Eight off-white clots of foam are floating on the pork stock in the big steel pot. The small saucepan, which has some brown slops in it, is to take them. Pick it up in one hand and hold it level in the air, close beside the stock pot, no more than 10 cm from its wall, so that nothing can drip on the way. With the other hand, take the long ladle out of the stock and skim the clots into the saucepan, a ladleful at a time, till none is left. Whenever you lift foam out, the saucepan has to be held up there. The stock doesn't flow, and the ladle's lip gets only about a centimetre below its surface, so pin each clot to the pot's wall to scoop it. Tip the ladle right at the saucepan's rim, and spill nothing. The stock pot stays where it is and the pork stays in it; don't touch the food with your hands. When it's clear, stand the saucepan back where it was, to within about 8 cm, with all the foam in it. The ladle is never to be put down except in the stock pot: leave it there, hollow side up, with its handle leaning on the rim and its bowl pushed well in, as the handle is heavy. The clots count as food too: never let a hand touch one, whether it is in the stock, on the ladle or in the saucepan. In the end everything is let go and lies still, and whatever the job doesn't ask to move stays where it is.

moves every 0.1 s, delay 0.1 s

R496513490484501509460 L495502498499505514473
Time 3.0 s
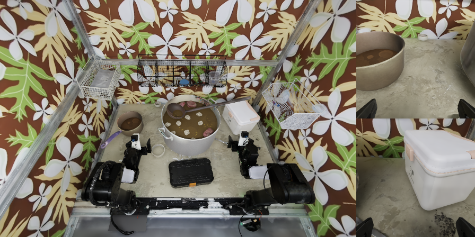C552 R590691368507524597600493495097 L441694366505524597600495496096

R492527480468502517460 L491504495497510528473
R487506480466503524473 L479498495499513541486
R482487484468503528492 L473491494501514547500
R476477485469503531500 L468488495503514550500
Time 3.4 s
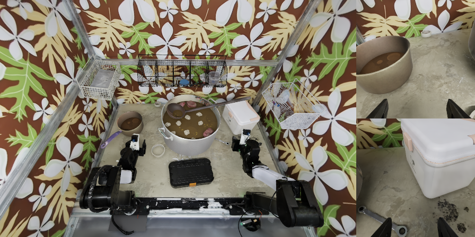C552 R589689366505541591600505492053 L435693365504525597598519491070

R473472484468503532500 L469487495504515551500
R470468486469503533500 L469486495505515552500
R468463488470503533500 L470484493507515553500
R465463492469503533500 L471484491508515554500
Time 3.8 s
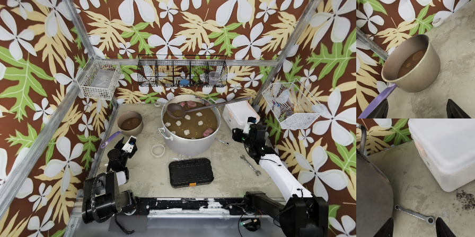C552 R582672367492558581594532486051 L421690363499524597577562486070

R462464494469503533500 L471484489509515554500
R459462497470502532500 L470487486509515554500
R458460498471502531500 L469490483508515554500
R460460501474502528500 L469494481506513551500
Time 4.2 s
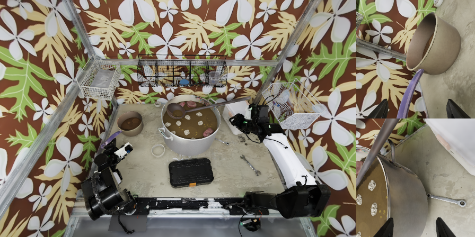C552 R572655372474570567580554474051 L407689358496519598539591484070

R462462502477501526500 L469496481505511548500
R470467505484500519500 L474499485503508534500
R476470510491499514500 L477501489502504522500
R484482504494499509500 L488498495502504513500
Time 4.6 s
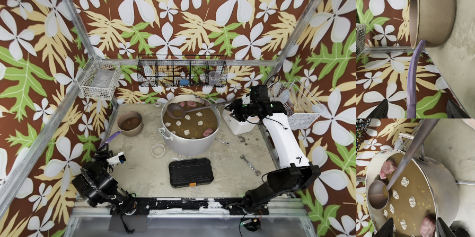C552 R563641379459572557566566464051 L395691351493516598502599484070

R489492498495499506500 L496496499502504508500
R492498493496499504500 L501495501502504505500
R494498495497499502500 L501496501501503503500
R494496497 L500498501
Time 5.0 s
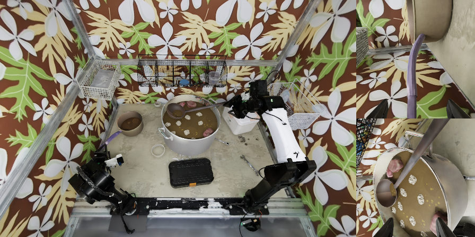C552 R561639380456572554563568462051 L393690350494514599494599485070

R494496497
R495497498
R497498499
hold
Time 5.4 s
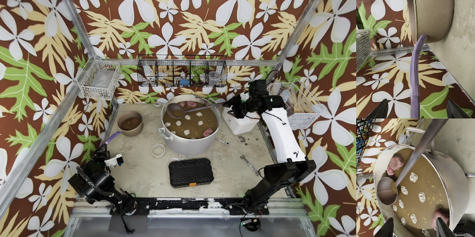C552 R560638379455572553563568461051 L393690350495513599492599486070

hold
hold
hold
hold
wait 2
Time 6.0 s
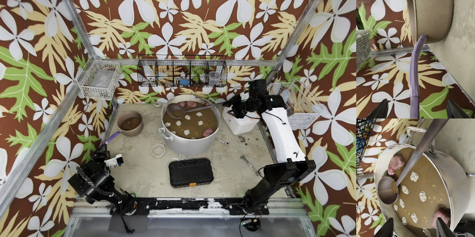C552 R560638379455572553562568461051 L393690350495513599492599486070

hold
hold
R505487522516509505500 L497499505500498500500
R510474544532518510500 L495499511501497500500
R517474550542527515500 L494499515501497500500
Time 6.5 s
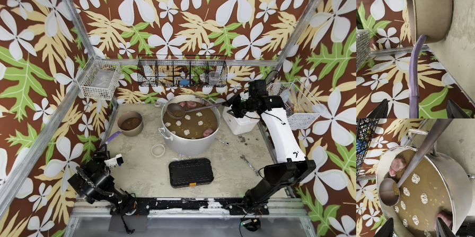C552 R560639382455569556560570462051 L392690351495514599492599486070

R523464549550533517500 L496499517
R526463542553535518500 L497497517
R527464537554536519500 L498496517
R527476533551535519500 L499497517
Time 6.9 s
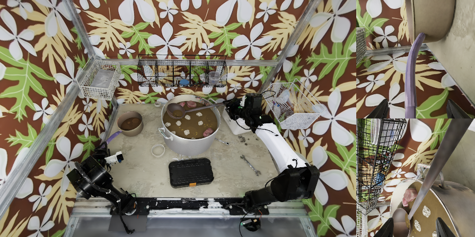C552 R564644392467543584543586472051 L391691355494515599493599485070

R528487530548535519500 L499497517
R523497530539530516500 L499496516
R518510531529524512500 L498496516
R513510530518516508500 L499496515
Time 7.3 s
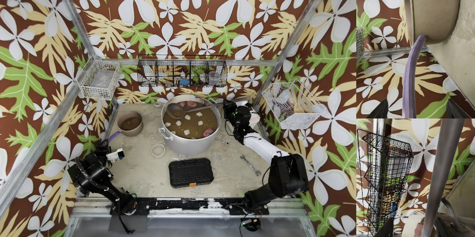C552 R567652403488512599529595491051 L391692360494515599493599485070

R510500528511510504500 L499497514
R508485527510506503500 L501497513502500500500
R507477528509505502500 L501497513
R508480517507504502500 L502496510
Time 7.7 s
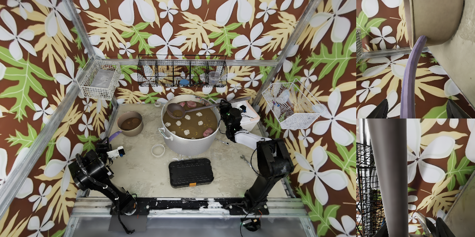C552 R567659413496506600525597495051 L391693364494515599493599485070

R509488508505504501500 L502496506
R509494501503504501500 L502495503
R509495501503503501500 L502495503
R510495501503503501500 L502495503
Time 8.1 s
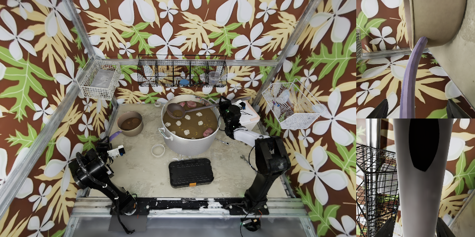C552 R567656416496503600524597498051 L391693365494515599493599485070

R510495501503503501500 L502495503
R508496500502503500500 L502496502
R507497500502503500500 L501497501
R505499500
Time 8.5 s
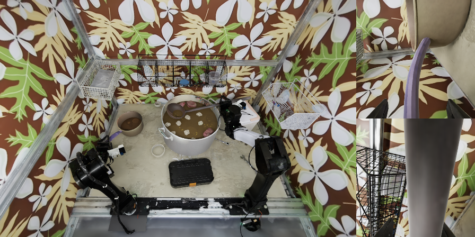C552 R568655416497501600524597499051 L391692366494513599493599486070

R503500500
R501502500
R500503500
R500503500
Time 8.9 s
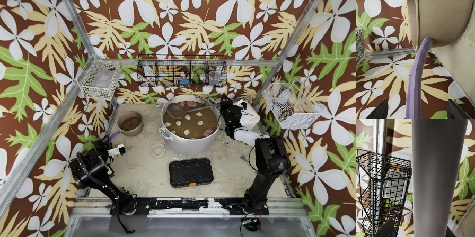C552 R569654416499500600523597500051 L391692366494513599493599487070

R499503500
R499502500
R499502500
R499502499
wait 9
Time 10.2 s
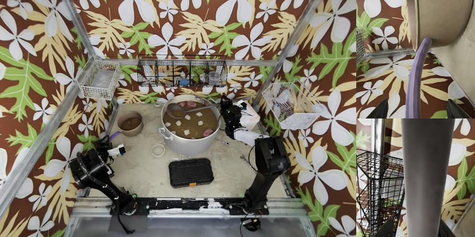C552 R569655416499500600524597500051 L391692366494513599493599487070

hold
R500500500500500500460 L500500500499501500460
R500499500500500500460 L500500500499501500460
R500499500500500500470 L500500500500501500460
R500497501500499500488 L500498500501501501469
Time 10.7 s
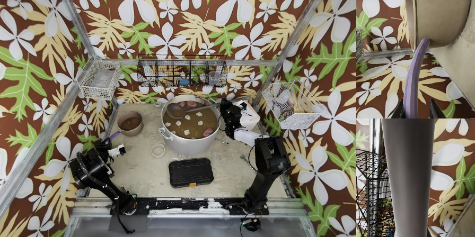C552 R569656416500501600524597499013 L391692366494514599494599486027

R500496501501499500489 L500498500500500501476
R499496501501499500489 L500498500500500501476
R500496500 L500498500500500501476
R500491500498500500490 L501497499498501498490
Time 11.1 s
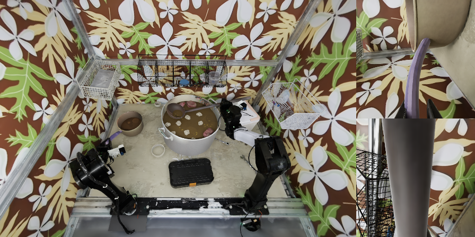C552 R569656416500502600524597499012 L391692366494514599494599485024

R500486500495500499490 L502496498495501495490
R498462500497499497490 L503483498494501494490
R497438498500497496490 L503472499495501494490
R493408498515493489490 L507461497497500495490
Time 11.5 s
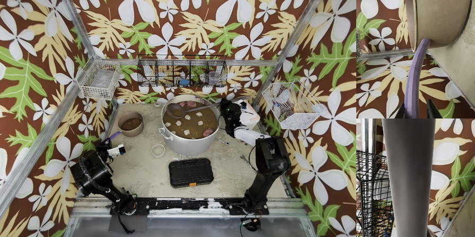C552 R569656417500508600525596492012 L393690365495519598496598481024

R490382499528489484490 L510452497501500498490
R487376497538487481490 L517447493504500500490
R486379493542486479490 L524444492506501502490
R481392487543486479490 L532445488506502502490
